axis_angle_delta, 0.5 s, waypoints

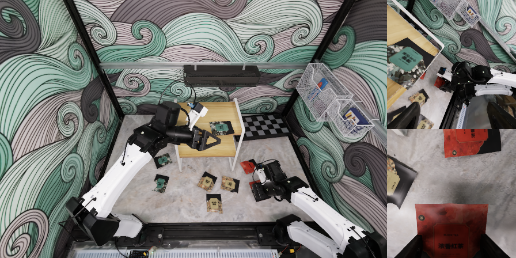R 186 -248 60, 33 8 -94, 22 -98 -1, 67. L 244 8 393, 15 -92 -36, -73 -35 59, 84. Camera -131 74 890, 64 0 -76, 0 -100 0

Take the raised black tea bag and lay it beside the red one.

right position: 1.6 -0.4 -3.4; rotation: 0.07 0.85 0.52 1.8; gripper: 6.2
left position: 5.5 -0.5 0.5; rotation: 0.33 -0.84 -0.44 23.3; gripper: 8.4
